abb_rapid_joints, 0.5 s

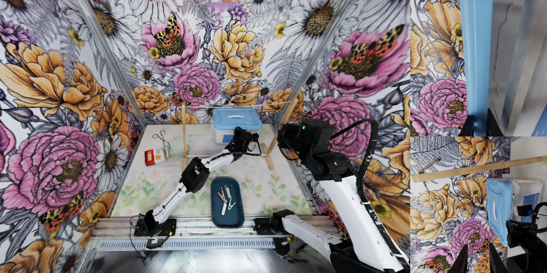R joints 12 61 79 -40 17 100, 322 -285 396, 93 -10 -35, -34 9 -94, 24. L joints -53 149 129 12 -48 82, 512 -162 201, 99 -7 -10, -10 -2 -99, 15. Camera -67 58 795, 65 -1 -76, -1 -100 0
T_ROB_R: MoveAbsJ [12.0,60.6,78.8,-40.1,17.1,99.7], vmax, fine, tool0;
T_ROB_R: g_MoveTo 24.3;
T_ROB_L: MoveAbsJ [-52.6,149.3,129.4,11.8,-48.2,82.2], vmax, fine, tool0;
T_ROB_L: g_MoveTo 15.3;

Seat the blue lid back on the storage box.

T_ROB_R: g_MoveTo 24.4;
T_ROB_L: MoveAbsJ [-53.3,148.1,124.8,16.2,-48.6,84.1], vmax, fine, tool0;
T_ROB_L: g_MoveTo 0.0;
